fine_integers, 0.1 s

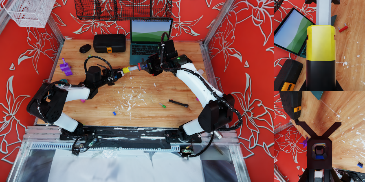R 330 -70 226, 38 64 -67, -64 -34 -68, 28. L 356 84 126, 67 -68 -30, -66 -35 -67, 33. Camera -154 -33 869, 46 0 -89, 2 -100 1
33013,-7019,22615,-20671,10287,-726,2827,35646,8382,12600,17902,-17846,18468,3305

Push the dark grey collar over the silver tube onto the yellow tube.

32988,-7001,22998,-20670,10279,-875,2166,35646,8384,12602,17903,-17840,18495,2072
